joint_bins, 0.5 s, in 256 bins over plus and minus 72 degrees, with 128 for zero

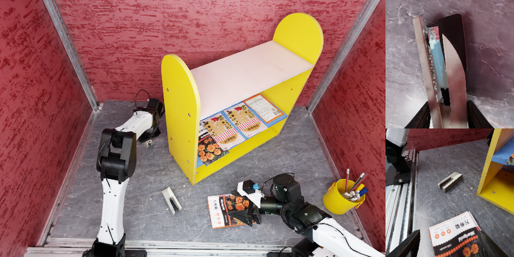R joints 31 46 17 -4 -42 -18, 159 -86 128, 20 88 -42, 96 -26 -8, 69. L joints -10 132 106 -49 -21 -39, 507 279 31, 29 32 -90, 55 -83 -11, 40. Camera -133 64 871, 64 -1 -77, 1 -100 2

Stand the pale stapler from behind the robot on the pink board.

128 128 128 128 128 128 200 128 125 140 114 128 128 0
